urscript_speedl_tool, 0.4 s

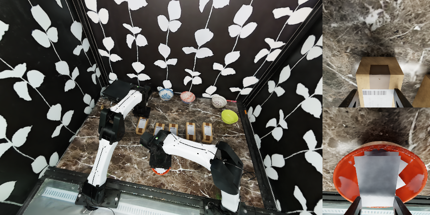R 17 728 206, 0 99 -16, 100 -1 -7, 40. L -101 740 519, -1 100 -2, 99 1 -15, 51. Camera 797, 2 77 64, 100 -3 0

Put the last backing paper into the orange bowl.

speedl(in_tool([-0.001, 0.001, -0.005, 0.01, 0.01, 0.00]), a=5) # right
rq_move(113) # right
speedl(in_tool([-0.059, 0.030, -0.005, -0.01, 0.01, -0.01]), a=5) # left
rq_move(16) # left
